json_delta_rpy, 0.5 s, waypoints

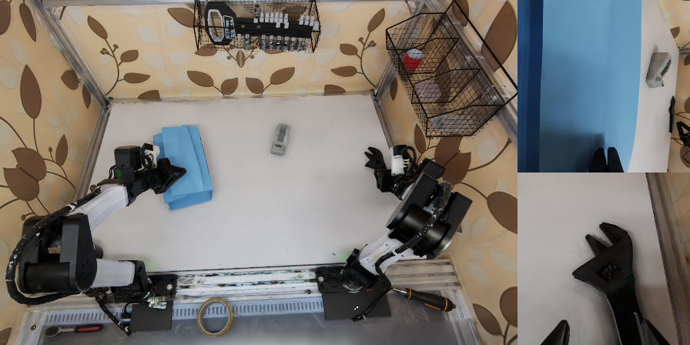R 325 -475 53, 77 2 -63, 2 -100 0, 51. L 329 195 102, 53 -61 -60, 17 -61 77, 0. Camera -140 -21 875, 51 -3 -86, -5 -100 1

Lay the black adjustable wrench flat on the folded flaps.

{"right": {"position": {"x": 10.1, "y": -18.9, "z": -3.8}, "rotation": {"roll": 0.0, "pitch": 0.0, "yaw": 4.5}, "grip": 0.71}, "left": {"position": {"x": -0.1, "y": 0.0, "z": -0.1}}}
